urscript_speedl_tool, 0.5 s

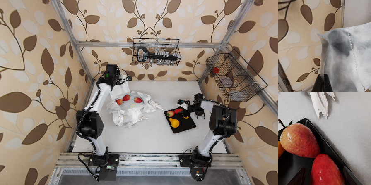R 334 850 478, -62 75 24, 38 2 92, 59. L -162 603 649, 4 55 84, -9 83 -54, 2. Camera 890, 0 78 62, 100 0 0

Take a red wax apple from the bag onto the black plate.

speedl(in_tool([0.024, -0.003, -0.047, 0.00, 0.00, 0.00]), a=5) # right
rq_move(92) # right
speedl(in_tool([0.000, 0.000, 0.000, 0.00, 0.00, 0.00]), a=5) # left
rq_move(255) # left
